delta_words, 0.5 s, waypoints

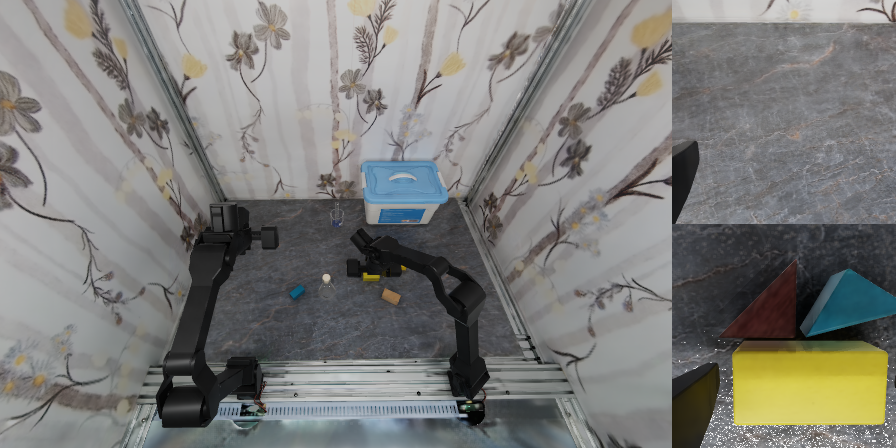R 134 862 472, 2 97 23, 100 -2 0, 73. L -245 604 465, -1 64 77, 100 0 1, 86. Camera 894, 0 77 63, 100 0 0

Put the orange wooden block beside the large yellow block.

R right 25 up 41 near 32 tipnear 6 cw 11 tipleft 2 close 1 L right 0 tipaway 0
